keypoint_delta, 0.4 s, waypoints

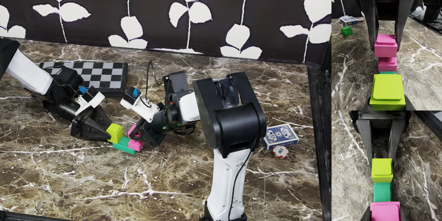R -78 866 877, -69 64 34, 42 -2 91, 31. L -153 897 908, 88 25 -40, -41 -1 -91, 31. Camera 937, 0 67 74, 100 0 0

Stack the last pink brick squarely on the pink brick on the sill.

R499506499512500525486502469 L500501500512498528488498472
